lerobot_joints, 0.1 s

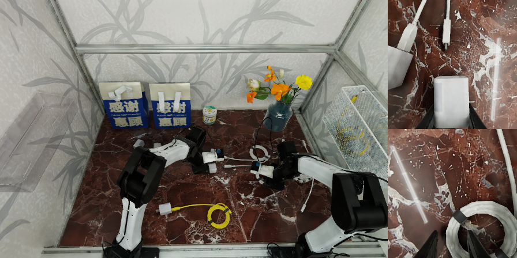R joints 4 93 50 -38 -17 -65, 286 -237 21, 12 30 -95, 94 -35 1, 37. L joints -30 118 81 -34 23 47, 351 21 26, 5 -48 -88, -99 -14 2, 35. Camera -111 84 875, 63 -1 -77, 0 -100 1
{"right_j1.pos": 3.5, "right_j2.pos": 93.5, "right_j3.pos": 50.2, "right_j4.pos": -38.1, "right_j5.pos": -17.1, "right_j6.pos": -65.3, "right_grip.pos": 39, "left_j1.pos": -30.0, "left_j2.pos": 118.4, "left_j3.pos": 80.5, "left_j4.pos": -33.8, "left_j5.pos": 23.0, "left_j6.pos": 47.0, "left_grip.pos": 37}

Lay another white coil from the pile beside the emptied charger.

{"right_j1.pos": 3.5, "right_j2.pos": 94.3, "right_j3.pos": 50.1, "right_j4.pos": -38.6, "right_j5.pos": -18.2, "right_j6.pos": -65.7, "right_grip.pos": 41, "left_j1.pos": -30.0, "left_j2.pos": 118.6, "left_j3.pos": 80.4, "left_j4.pos": -33.1, "left_j5.pos": 22.3, "left_j6.pos": 46.7, "left_grip.pos": 0}
